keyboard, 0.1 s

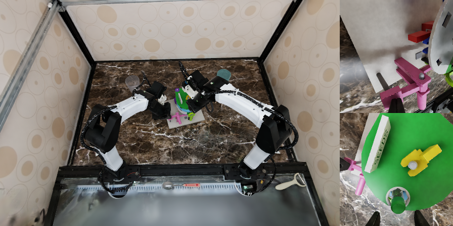R 102 764 445, -19 95 24, 80 1 60, 43. L -19 843 427, 50 86 3, 86 -50 6, 0. Camera 923, -2 88 47, 100 2 0

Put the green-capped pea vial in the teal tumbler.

R> a1 f2 w1
